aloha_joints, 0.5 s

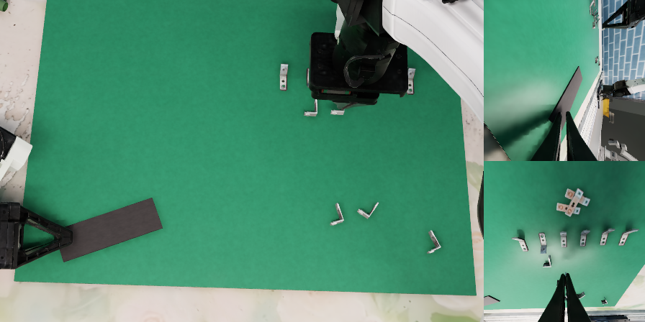R joints 18 115 87 -64 1 23, 351 -194 50, -3 -2 -100, -9 -100 2, 1. L joints -9 88 19 3 55 -15, 198 133 19, 9 -85 -52, -19 -52 83, 6. Camera 1 -3 854, 32 -8 -94, -4 -100 7
[-0.154, 1.539, 0.335, 0.058, 0.967, -0.256, 0.07, 0.321, 2.015, 1.520, -1.111, 0.018, 0.397, 0.01]

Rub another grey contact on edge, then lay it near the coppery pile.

[-0.161, 1.545, 0.334, 0.034, 0.953, -0.257, 0.08, 0.298, 2.034, 1.470, -1.015, 0.004, 0.333, 0.00]
